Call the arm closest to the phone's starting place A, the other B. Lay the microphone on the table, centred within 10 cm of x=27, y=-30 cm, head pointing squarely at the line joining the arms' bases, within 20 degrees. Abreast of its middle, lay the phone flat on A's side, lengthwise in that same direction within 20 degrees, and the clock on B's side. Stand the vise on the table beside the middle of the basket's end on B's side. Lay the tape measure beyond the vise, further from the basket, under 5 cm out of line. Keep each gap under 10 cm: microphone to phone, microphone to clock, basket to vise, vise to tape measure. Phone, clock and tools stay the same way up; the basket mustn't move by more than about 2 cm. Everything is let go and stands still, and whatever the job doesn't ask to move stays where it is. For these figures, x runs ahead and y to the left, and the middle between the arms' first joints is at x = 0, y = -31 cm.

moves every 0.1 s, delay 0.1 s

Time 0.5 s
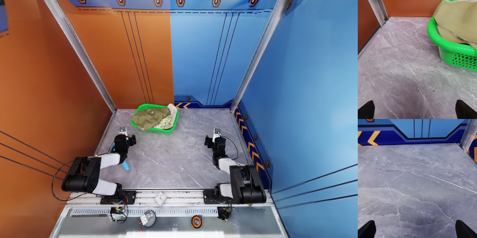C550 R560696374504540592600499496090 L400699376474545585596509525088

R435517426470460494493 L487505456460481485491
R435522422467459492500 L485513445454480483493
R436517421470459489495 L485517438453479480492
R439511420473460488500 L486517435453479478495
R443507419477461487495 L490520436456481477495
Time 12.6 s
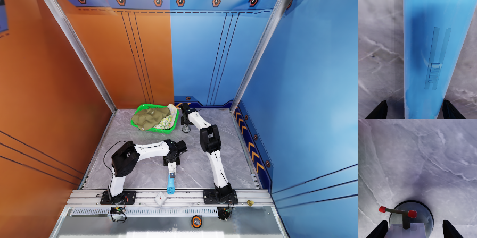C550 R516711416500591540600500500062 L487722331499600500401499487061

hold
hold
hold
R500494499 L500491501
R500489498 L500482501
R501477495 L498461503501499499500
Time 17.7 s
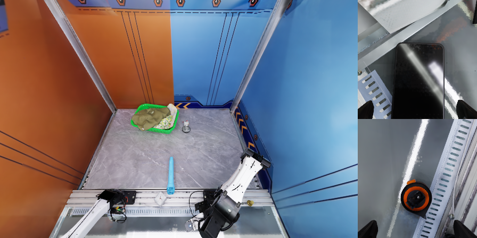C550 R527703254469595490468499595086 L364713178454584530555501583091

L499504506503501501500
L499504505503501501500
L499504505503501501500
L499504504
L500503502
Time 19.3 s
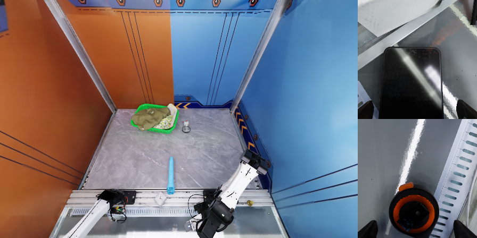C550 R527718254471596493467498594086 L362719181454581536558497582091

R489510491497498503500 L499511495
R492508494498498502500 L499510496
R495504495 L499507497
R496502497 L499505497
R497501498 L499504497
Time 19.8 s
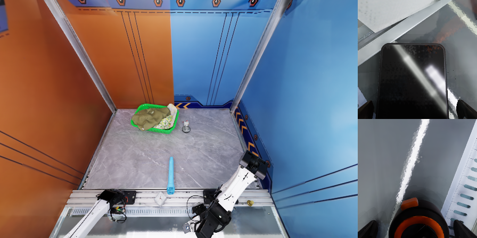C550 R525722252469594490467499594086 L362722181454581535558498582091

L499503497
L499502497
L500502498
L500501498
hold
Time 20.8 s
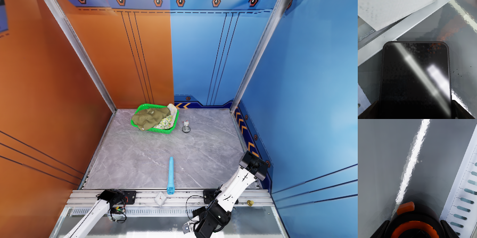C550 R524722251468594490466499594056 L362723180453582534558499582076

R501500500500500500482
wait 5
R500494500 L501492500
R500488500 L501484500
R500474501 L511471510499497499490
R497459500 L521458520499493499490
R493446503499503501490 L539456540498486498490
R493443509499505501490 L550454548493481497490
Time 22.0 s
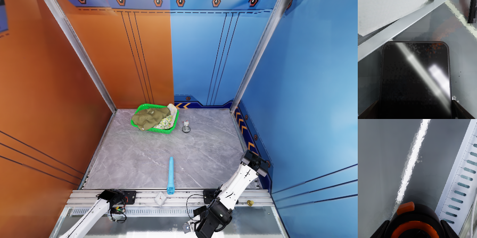C550 R524716252469594489466500594056 L364721187456582537557494582076

R491454534502512499490 L553459552489479496490
R490464553503518498490 L547465551486479495490
R488476567504522497490 L527471555485486493490
R487483566503520497490 L513473562485492492490
R489486564502519498490 L502472567485500491490
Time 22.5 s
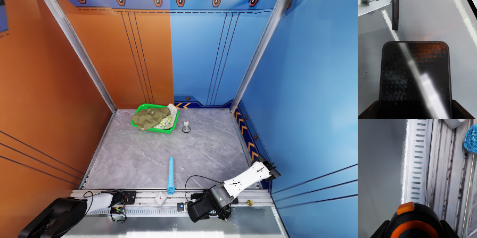C550 R518701269466594497495501600056 L382709216458588523538494592076

R491487561501518500490 L497472570486504490490
R494487561501519501490 L494474573487511491490
R496487561501519502490 L494477578490516491490
R500487562501520502490 L488483581494526493490
R502487563502521503490 L482488581497533494490
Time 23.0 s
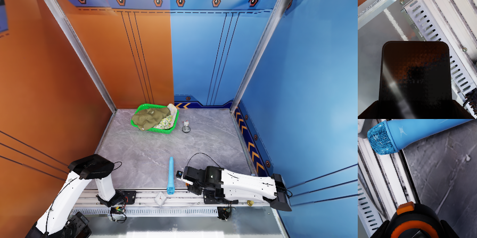C550 R518701296473596510535500594056 L377699247472595513557505582076

R505487564503522505490 L483493580499538495490
R507487565504522505490 L486496579500540497490
R510488567504523505490 L498496579500540499490
R512488569505524504490 L506495579500540500490
R514488570505525504490 L519495577501536501490
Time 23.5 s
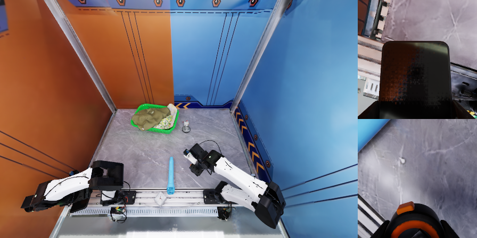C550 R525701321480596518569501573056 L370697283493597524596500528076

R515488571506525504490 L527495574502533501490
R516488574507525503490 L535496570504525502490
R517489575507526503490 L539497568506520502490
R517491577507526502490 L545500566509510502490
R518492579507526501490 L548501565512501501490
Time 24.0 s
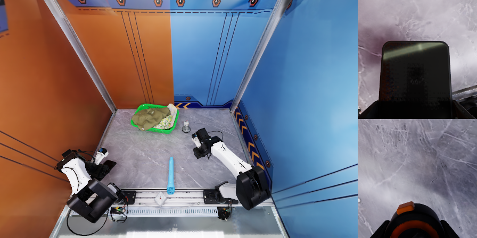C550 R534701346487596524590501544056 L386697314510597523596496472076

R516494580507524501490 L552503563514490500490
R516495581507522500490 L552501564517482500490
R514497581506519500490 L556500561520476499490
R512498581506517500490 L559498559522472498490
R510502578506515500490 L565497552522471497490
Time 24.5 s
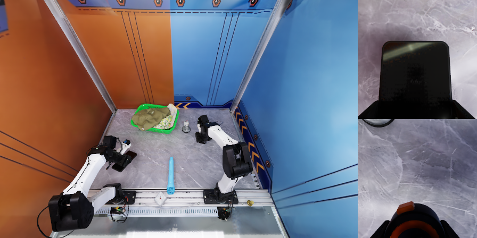C550 R540704374494596528598501517056 L414703332512595527594498466076

R509505572505513499490 L569495547523470496490
R508512561504510499490 L572493537524470495490
R507518551503509499490 L573491531525471494490
R506522536503507499490 L566494526525473493490
R505523528503505498490 L560495525525474491490
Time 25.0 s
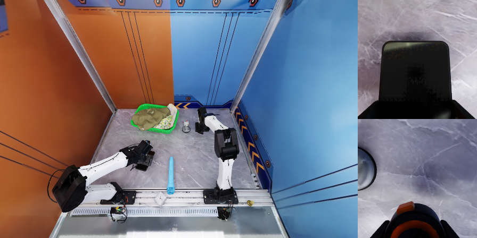C550 R541711397497596529600501505056 L445712336502593537598506480076

R504519523504504499490 L541501525522478490490
R503515522505503499490 L527505524519482490490
R503511521506502499490 L515504525517487490490
R503510519505502499490 L509504523515490491490
R504510516504502499490 L506503519512493493490
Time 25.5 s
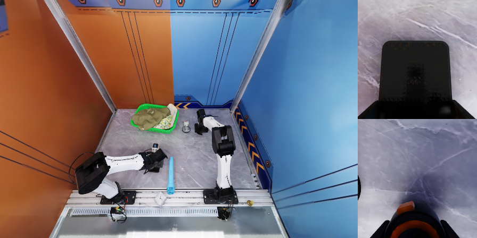C550 R541719401498596529600501503056 L457720338496588548600506497076

R504511513503502499490 L506501517510495494490
R504509512503502498490 L503502513508497495490
R504508511503502498490 L501503509506498497490
R504507509503502498490 L499501507505498498490
R504506508502502498490 L498500506504498499490
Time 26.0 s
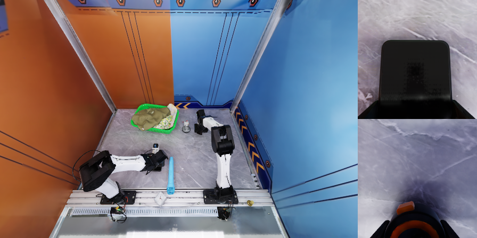C550 R541722403498595531600501503056 L459723341498584554600501501076

R504505506 L496499504503499499490
R504505506 L496499503
R504505506 L496499503
R504505506 L495499502
R503504505 L495499502
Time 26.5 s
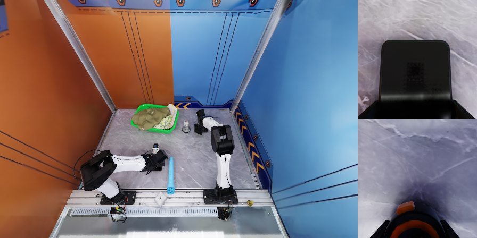C550 R542722403499595531600501502056 L460723342499583555600500502076

R502501505 L496499502
R501499504 L496499501
R501499503 L496499501
R500499502 L496499501
R500499502 L496499501
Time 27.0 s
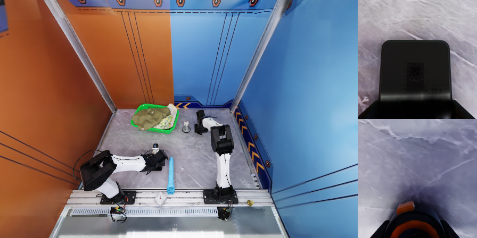C550 R542723404500595532600499501056 L460723342499583555600500502076

L496499501
L496499501
L496499501
L496499501
R500499500500500501531 L496499501501499501519
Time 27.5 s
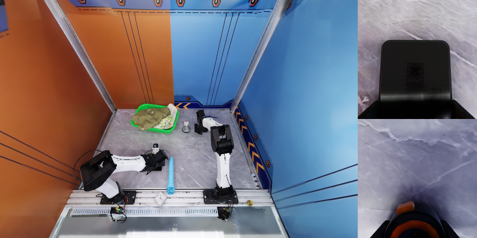C550 R542723405500595532600499501056 L460723342499583555600500501076

R500499500500500501531 L496499501501499501519
R500499500500500501522 L496499501501499501515
L497499501
R498500498 L498499501
R498500498 L498499501
R498493497 L498494501
R498485496 L498490501
R499465493 L498479501
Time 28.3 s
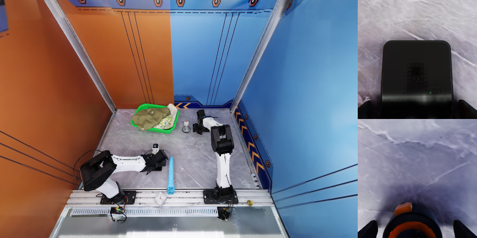C550 R543723405500595533600499501086 L459723342498583556600501502093

R499445489 L500468502
R496433468501496500500 L501452504
R494429447502493500500 L503440507503500497500
R491448423500490500500 L489438505503500497500
R488472410497487500500 L474442501
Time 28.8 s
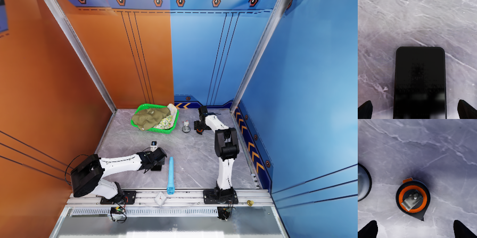C550 R544705397500594535600500501086 L458711341498583556600501502094

R480492407494486499500 L457458497
R475498409493487499500 L451469494
R466496416493491499495 L453480493499503501500
R460493419492495499495 L456489491498504501500
R454495424490502498492 L466491493498505501500
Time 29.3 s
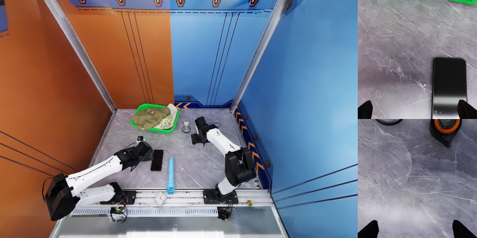C550 R533699363494595530598501518083 L439697340496582557600500507094

R454500426487507497494 L472491495499506500500
R455504427485511495494 L481491497499507499500
R457503430485513495500 L486492498500506499500
R456502435486514494500 L493492499500506498500
R457504438487515494500 L497493500501505498500
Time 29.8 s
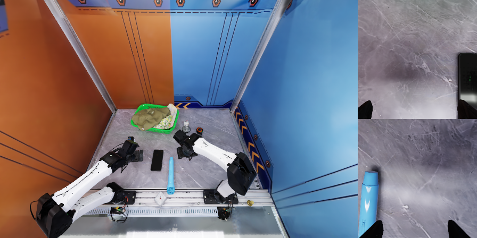C550 R508697336494598517598503519074 L426695338495583555600502506094

R463506443488515495500 L501493502502505497500
R468506448488514495500 L504493503502504497500
R477505457490512496500 L505493504503503497500
R481504464491510496500 L505492504503502497500
R490503472493508496500 L505492505503502497500
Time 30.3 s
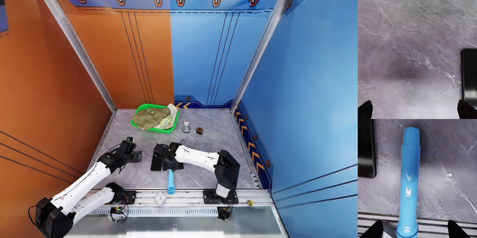C550 R489699316497600505600502509074 L424696337496584554600503504094

R496502479494506496500 L505492505503502497500
R503501486496504495500 L505492505503502497500
R507500490497502495500 L504492505503501498500
R508500493498501495500 L504493505503500498500
R509500494498500496500 L503493505503500499500
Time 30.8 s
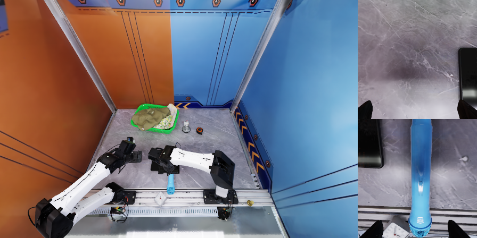C550 R485700311497600501600503503074 L425695337498584554600501502094

R509501494498500496500 L502494504503500499500
R509501494498500496500 L502495503
R508501495499500496500 L501496502
R506501496499499497500 L501498501
R504501497
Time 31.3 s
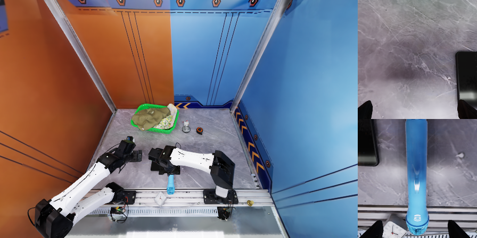C550 R487700310500600500600500502074 L425694338499583556600500502094

R502500499
hold
hold
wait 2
R499505500
R498510500
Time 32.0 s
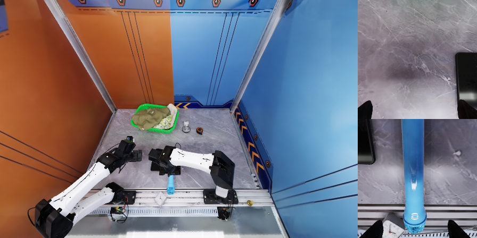C550 R487700310501600499600499503074 L425694338499583556600500502094

R496523500
R495535499
R495543500
R494544501
R492537503502501503500
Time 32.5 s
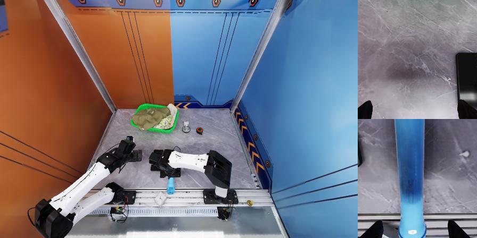C550 R488710308504600498600496504074 L425694338498582557600501502094

R491531504502501504500
R491523504502501504500
R493520504502501504500
R495516503501501503500
R497513502
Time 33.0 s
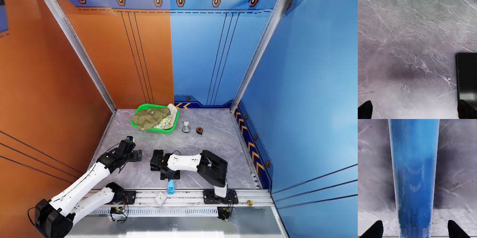C550 R487720309502600499600498504074 L425694338498582557600500502094

R498509502
R499507501
R500506501
R501506501
R502506501
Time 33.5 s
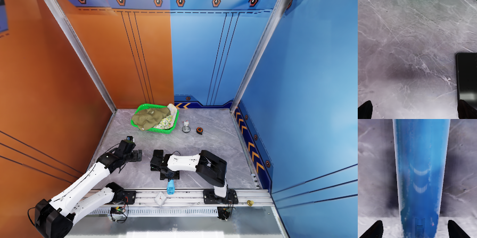C550 R486721309501600499600499504074 L425694338498582557600500502094

R502505501
R501504501
R500502501
R500501501501501500460
R500500500501501500460
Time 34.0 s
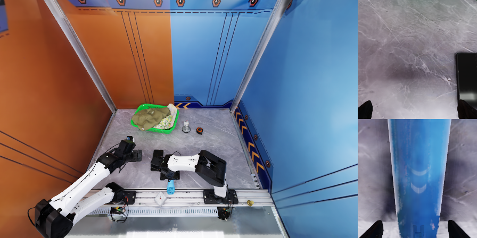C550 R486723309501600499600499504064 L425694338498582557600500502094

R501500500500500500464
R501500501500500500482
R501500501500500500483
R500500500500500500483
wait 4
R500492500
R500484500
R501472516
R501460532
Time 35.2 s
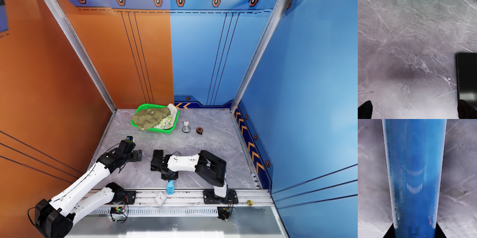C550 R487722309502600499600498503035 L425694338498582557600500502094

R499463553501500501490
R500474563
R504495552500497499490
R507509540499495497490
R505514522499495497490
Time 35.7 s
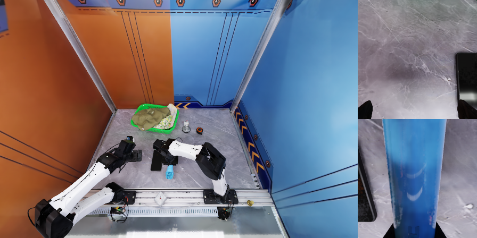C550 R486715330500600500600500496035 L425694338498582557600500502094

R498513515500495500490
R493509510502495502490
R492508509502496503490
R493507506502496502490
R496507503501497501490
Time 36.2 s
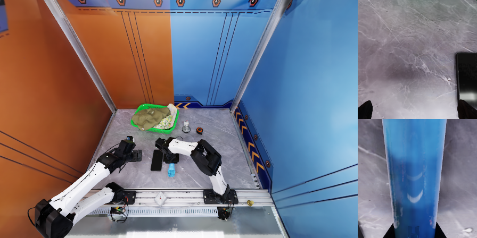C550 R487721334502600498600498499035 L425694338498582557600500502094

R498505502
R498502502
R498500502
hold
R499500501501498500528
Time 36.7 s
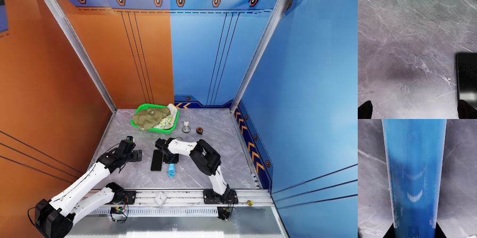C550 R487723334501600499600499500035 L425694338498582557600500502094

R499500501501498500528
R499500501501498500520
hold
hold
hold
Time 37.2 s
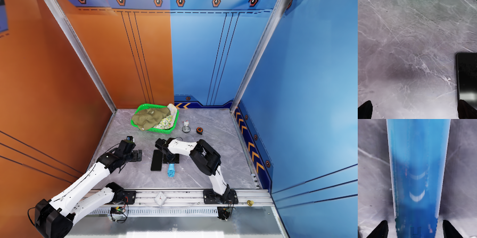C550 R486723334501600499600499501062 L425694338498582557600500502094

hold
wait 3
R500492500
R500484500
R500462499
R498441498500499501500
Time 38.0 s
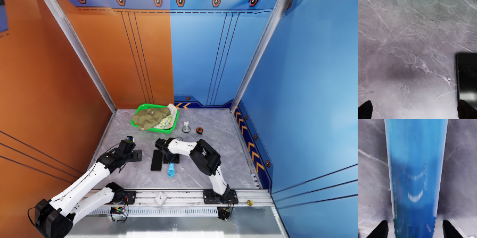C550 R487722334502600499600498501062 L425694338498582557600500502094

R493431476502489502508
R492429453504480502508
R490446425505469501514
R487464413506464501510
R489483414507463502510
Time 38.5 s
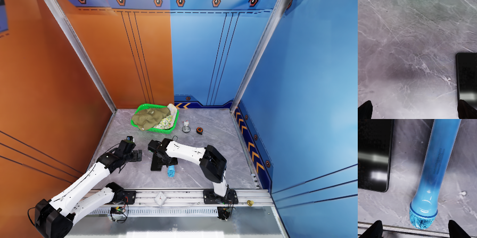C550 R481702320499600504597500524077 L425694338498582557600500502094

R492495418507464501506
R489501431506468504505
R485502440506471507500
R485502454505477508500
R485500462504481508500
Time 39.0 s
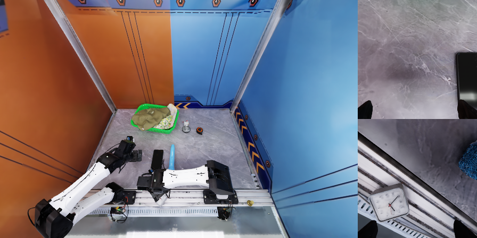C550 R478704286497600509574496567087 L425694338498582556600500502094

R487497475503487508500
R490497482502491507500
R494497492501495505500
R496495497501497504500
R496494499500499503500
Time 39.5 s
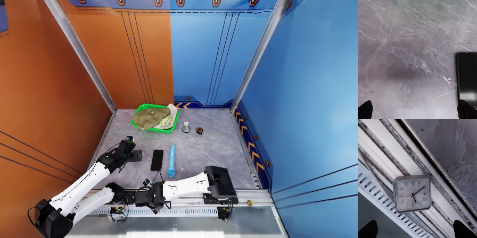C550 R475706277491599511563497578087 L425694338498583556600500502094

R498494499500499503500
R498494499
R498494499
R499494499
R499495499
R499495499
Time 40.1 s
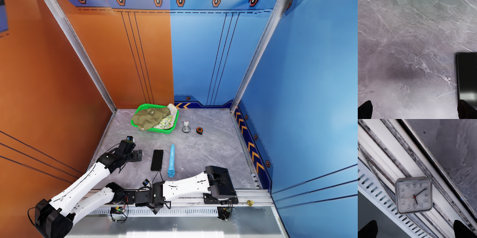C550 R475706277490599511562498578087 L425694338498583556600500502094

R499496499
R500498500
hold
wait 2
R499505500
R497511500500498500500
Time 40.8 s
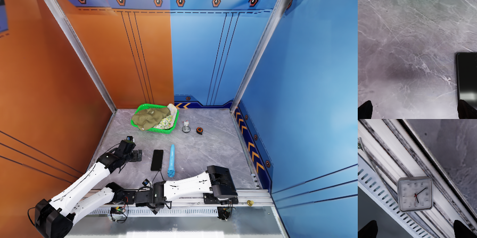C550 R474705277488599511562499578087 L425694338498583556600500502094

R495524501
R493535502500496500500
R493540503
R492541503
R492534502
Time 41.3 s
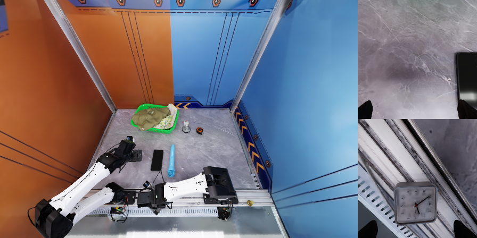C550 R474713277487599511559499581087 L425694338498583556600500502094

R492528501
R494522502
R496520502
R498516502
R499514502
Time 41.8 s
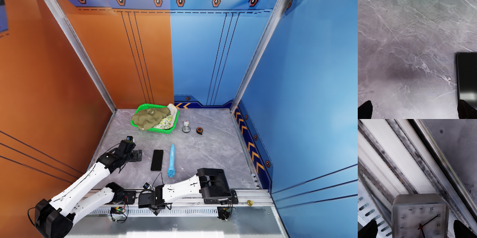C550 R472719277485598510558500581087 L425694338498583556600500502094

R500512502500501497500
R502512503500501496500
R502512503500501496500
R502511503500501497500
R501509502
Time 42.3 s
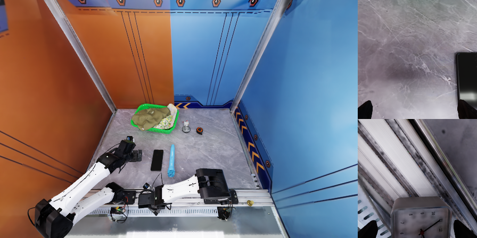C550 R472721277486598510558500581087 L425694338498583556600500502094

R500504501
R499502500500501500460
R500501500500501500460
R500500500500500500471
R500500499499500500478
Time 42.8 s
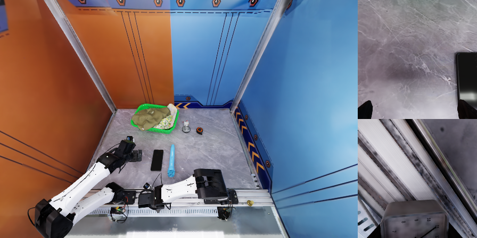C550 R472722278487599511559499581061 L425694338498583556600500502094

R500501499499500500478
R500500499499500500478
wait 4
R500493499
R500485499
R500465500
R500445501500501500490
R510432518500508501490
R523428535500515502490
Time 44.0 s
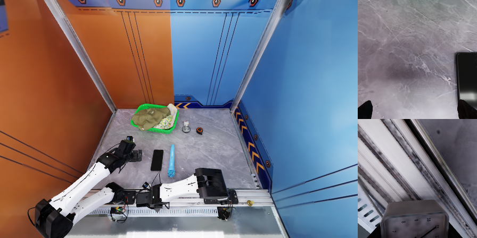C550 R471716278489599510559499581061 L425694338498583556600500502094

R542446556501524500490
R553466566501530498490
R558483568500532497490
R559492567500532497490
R556495566501531498490
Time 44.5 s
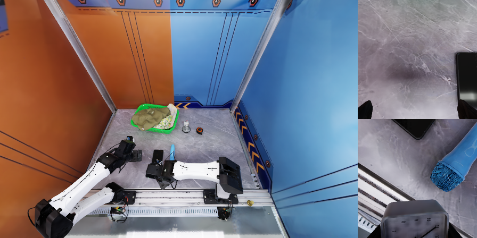C550 R485701303491599513583500555061 L425694338498583556600500502094

R552496565501530500490
R549503563502529500490
R546509562502528501490
R535520550503522501490
R525529540503517501490
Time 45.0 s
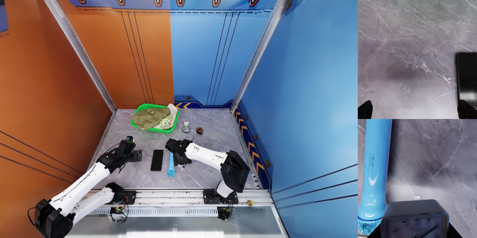C550 R506704331500599514599498513061 L425694338498583556600500502094

R512536524502509500490
R504535515503504501490
R498526510504501502490
R496519508504500502490
R495514508504500502490
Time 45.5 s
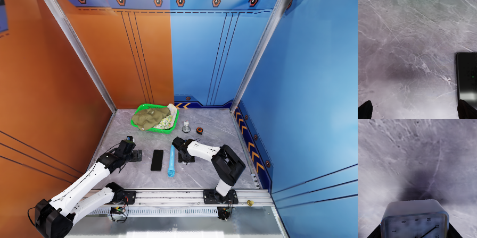C550 R512718337502599513600497502061 L425694338498583556600500502094

R497512506504500501490
R499509504503500501490
R500507503
R500506502
R501506500
